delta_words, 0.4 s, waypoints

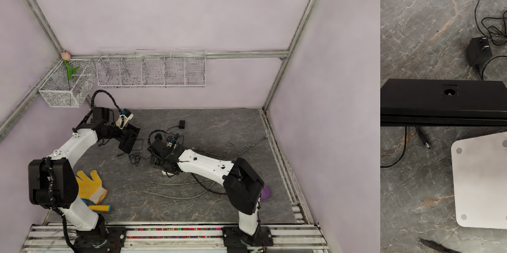R -131 761 396, -31 87 37, 92 37 -10, 91. L -308 721 555, 42 74 53, 83 -6 -56, 66. Camera 878, -1 77 64, 100 1 0

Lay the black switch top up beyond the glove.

R right 13 down 34 near 5 tipaway 4 ccw 5 tipright 23 open 1 L left 94 down 74 away 6 tipnear 10 cw 30 tipleft 32 close 41
